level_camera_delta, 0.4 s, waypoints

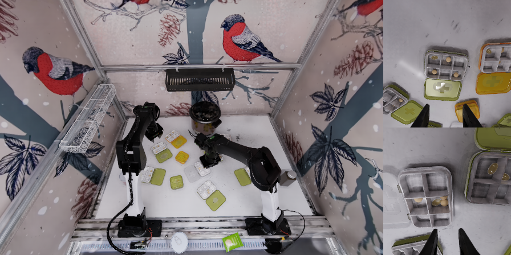R 90 832 413, -1 100 1, 92 1 40, 23. L -225 767 562, 1 100 4, 75 -3 66, 36. Camera 887, -1 76 65, 100 1 0

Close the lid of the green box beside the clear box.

R650495482506540503497 L500500500500500500499
